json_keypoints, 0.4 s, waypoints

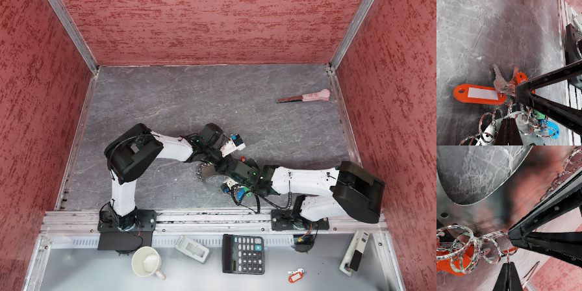R 184 -127 50, 62 6 -78, 66 49 57, 1. L 193 -90 35, -19 -79 -59, -83 -18 52, 1. Camera -189 -20 968, 46 0 -89, -1 -100 -1
{"right": {"points": [109.6, -134.7, 143.8, 177.4, -132.6, 44.3, 191.2, -122.4, 56.1]}, "left": {"points": [216.0, 4.6, 105.5, 184.6, -91.9, 40.7, 202.2, -88.0, 29.7]}}

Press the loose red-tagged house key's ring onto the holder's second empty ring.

{"right": {"points": [114.1, -140.2, 143.1, 184.4, -143.9, 45.4, 197.7, -134.1, 56.7]}, "left": {"points": [214.7, 5.8, 104.4, 185.1, -89.4, 36.9, 201.6, -85.1, 26.5]}}
